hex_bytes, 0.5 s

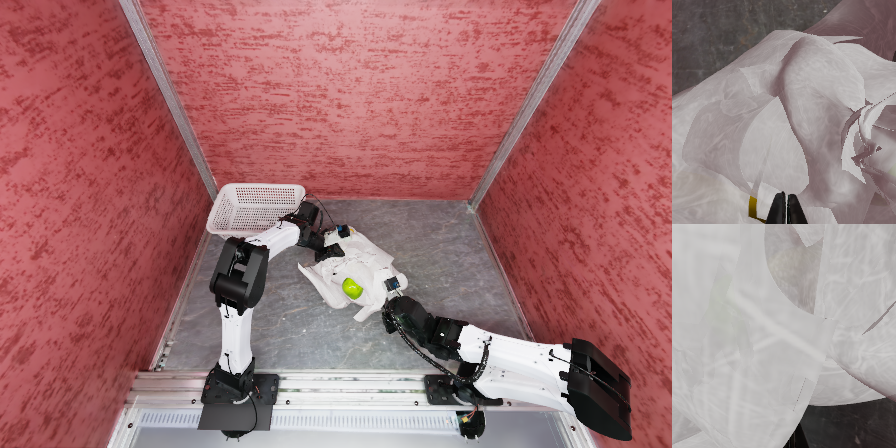R 163 790 339, -32 64 69, 90 -1 43, 0. L 27 777 513, 76 65 2, 4 -2 -100, 0. Camera 883, 1 77 64, 100 -1 0

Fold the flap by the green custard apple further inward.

91B76282E7FC804806FFF7FC8037FA800800800FFF
